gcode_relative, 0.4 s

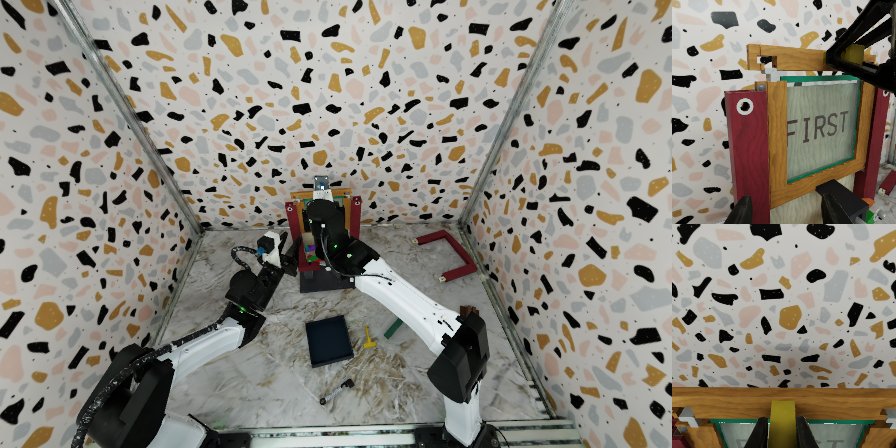R 484 9 400, 99 10 -11, 10 -99 -1, 16. L 426 96 312, 88 -42 21, -43 -90 2, 40. Camera -43 -27 865, 68 0 -73, -2 -100 -2

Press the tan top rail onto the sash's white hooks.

T1 G91 G1 X1.4 Y-1.8 Z-0.9 A0.0 B0.0 C0.0 S1.1
